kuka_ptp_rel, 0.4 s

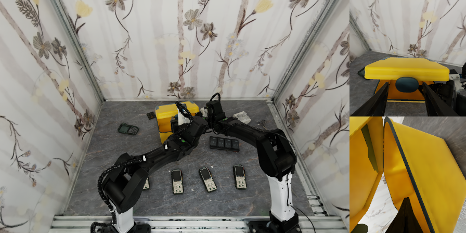R joints 25 123 89 -4 -29 69, 482 18 125, 40 73 -55, -27 -48 -83, 0. L joints -43 104 75 -1 -52 -27, 441 66 227, 93 19 -31, 20 -98 1, 65. Camera -100 94 904, 63 0 -78, -2 -100 -2

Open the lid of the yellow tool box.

L: PTP_REL {A1 0.15, A2 0.15, A3 -0.03, A4 0.44, A5 0.12, A6 0.06}
L: GRIP(63.9)
